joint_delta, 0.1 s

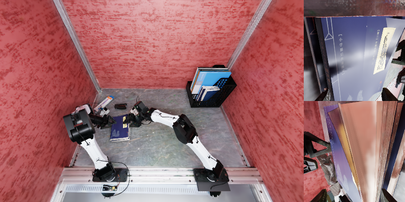R joints 49 145 117 -20 -38 60, 320 235 68, -13 80 -59, 3 -59 -81, 60. L joints 29 117 77 -70 43 30, 317 345 69, 10 -71 -70, 6 -70 71, 59. Camera -119 62 883, 63 -1 -78, 0 -100 1

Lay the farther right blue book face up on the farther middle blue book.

R502510500525496483499 L503497476516503471501
